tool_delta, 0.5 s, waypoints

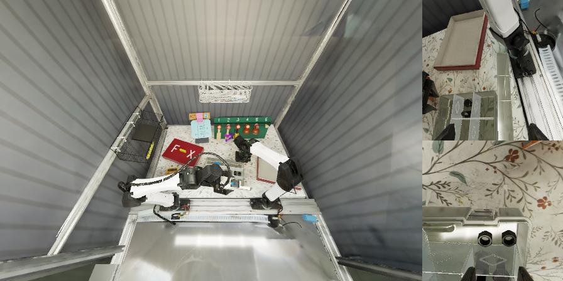R 203 796 419, -3 99 10, 99 4 -12, 33. L 97 625 200, 81 58 8, -14 32 -94, 62. Camera 897, -1 79 61, 100 2 0

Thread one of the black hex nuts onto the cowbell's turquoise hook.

R461493501495479503499 L500500500500500500501
